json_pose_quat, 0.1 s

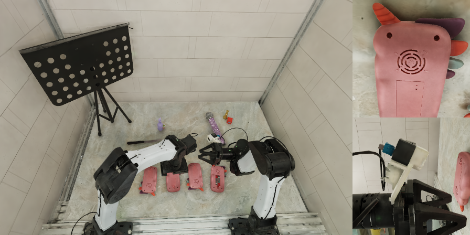R 292 -101 137, 0 100 -2, -3 -2 -100, 51. L 229 32 75, -1 1 -100, 14 -99 -1, 65. Camera -106 53 902, 63 -4 -78, -3 -100 3
{"right": {"position": [0.292, -0.101, 0.137], "rotation": [0.701, -0.713, 0.010, 0.009], "gripper": 0.051}, "left": {"position": [0.229, 0.032, 0.075], "rotation": [0.005, -0.997, -0.071, 0.004], "gripper": 0.065}}

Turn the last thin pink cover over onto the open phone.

{"left": {"position": [0.252, 0.037, 0.088], "rotation": [-0.002, -0.975, -0.223, 0.005], "gripper": 0.047}}
